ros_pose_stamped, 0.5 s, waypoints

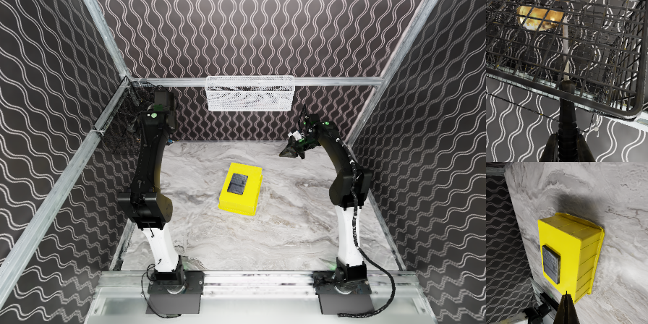R 487 -117 189, 10 73 -68, -12 -67 -73, 0. L 432 459 401, 28 90 -33, -94 19 -29, 16. Camera -122 57 889, 63 0 -78, 0 -100 0
right_pose: {position: {x: 0.4874, y: -0.1174, z: 0.1890}, orientation: {x: -0.914, y: 0.074, z: -0.022, w: 0.399}}
right_gripper: {position: 0.0000}
left_pose: {position: {x: 0.4322, y: 0.4590, z: 0.4009}, orientation: {x: -0.579, y: 0.575, z: 0.265, w: 0.514}}
left_gripper: {position: 0.0161}

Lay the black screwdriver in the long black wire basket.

right_pose: {position: {x: 0.4873, y: -0.1173, z: 0.1891}, orientation: {x: -0.914, y: 0.074, z: -0.023, w: 0.399}}
right_gripper: {position: 0.0002}
left_pose: {position: {x: 0.4356, y: 0.4598, z: 0.3992}, orientation: {x: -0.583, y: 0.576, z: 0.256, w: 0.513}}
left_gripper: {position: 0.0000}
